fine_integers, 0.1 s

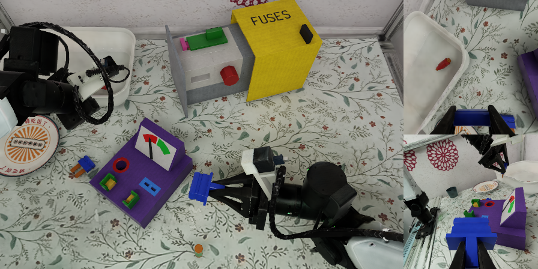R 203 -28 163, 19 98 -10, 94 -21 -28, 12. L 403 241 161, 52 -17 -84, -74 -57 -35, 35. Camera 15 5 708, 49 -1 -87, -1 -100 0
20323,-2808,16254,-15357,-9342,-10930,1182,40291,24091,16064,-25537,14005,-8497,3522

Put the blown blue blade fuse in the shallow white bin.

20320,-2808,16251,-15372,-9342,-10933,0,43620,25953,16768,-24206,15088,-8202,0
